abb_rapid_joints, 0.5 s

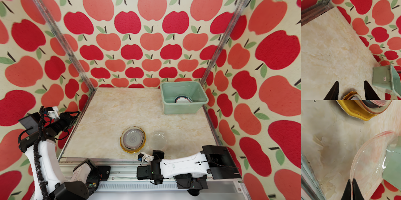R joints 93 83 44 -57 41 12, 100 -101 69, 66 -6 -75, 75 -10 66, 4. L joints 43 53 57 -45 43 -26, 263 385 266, 86 -14 -49, 32 -60 73, 40. Camera -53 -54 793, 63 0 -77, 0 -100 0
T_ROB_R: MoveAbsJ [92.9,83.1,44.4,-57.1,40.9,11.5], vmax, fine, tool0;
T_ROB_R: g_MoveTo 3.8;
T_ROB_L: MoveAbsJ [42.7,53.4,56.5,-45.4,43.2,-25.7], vmax, fine, tool0;
T_ROB_L: g_MoveTo 40.4;

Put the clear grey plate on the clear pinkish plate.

T_ROB_R: MoveAbsJ [92.9,82.4,45.8,-60.3,41.2,11.3], vmax, fine, tool0;
T_ROB_R: g_MoveTo 0.0;
T_ROB_L: g_MoveTo 40.3;
